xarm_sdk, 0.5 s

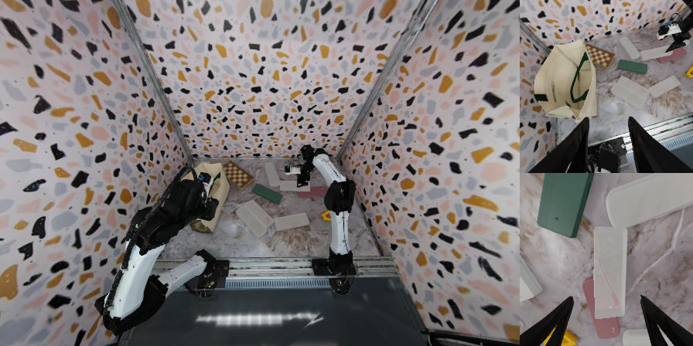R 456 -190 113, 7 19 -98, 99 -14 5, 90. L 164 242 363, 69 -17 -71, -25 -97 -1, 49. Camera -131 66 885, 64 -2 -77, -1 -100 1
right.set_servo_cartesian([455.6, -190.0, 113.1, 177.3, -11.5, 82.3])
right.set_gripper_position(818)
left.set_servo_cartesian([164.2, 241.5, 363.5, -179.3, -45.0, -15.0])
left.set_gripper_position(443)

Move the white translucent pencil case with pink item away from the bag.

right.set_servo_cartesian([466.8, -183.5, 56.9, 181.6, -19.4, 80.1])
left.set_gripper_position(449)
